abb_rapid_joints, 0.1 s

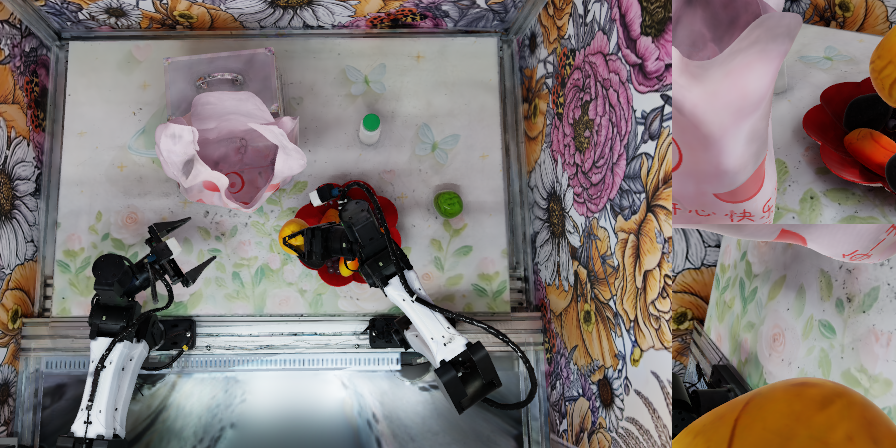R joints 32 64 40 -16 -40 41, 202 -48 193, 15 86 -48, 26 -51 -82, 70. L joints -6 26 15 -4 50 16, 197 158 210, 55 -82 -17, -83 -55 -8, 94. Camera 36 -125 1410, 16 0 -99, -1 -100 0
T_ROB_R: MoveAbsJ [31.6,63.9,39.8,-16.2,-40.1,41.1], vmax, fine, tool0;
T_ROB_R: g_MoveTo 69.9;
T_ROB_L: MoveAbsJ [-5.6,25.8,15.0,-4.5,49.8,16.5], vmax, fine, tool0;
T_ROB_L: g_MoveTo 94.2;

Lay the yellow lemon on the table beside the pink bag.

T_ROB_R: MoveAbsJ [35.6,63.4,33.8,0.7,-42.2,52.8], vmax, fine, tool0;
T_ROB_R: g_MoveTo 29.2;
T_ROB_L: MoveAbsJ [-16.2,26.2,17.2,-5.0,45.7,16.9], vmax, fine, tool0;
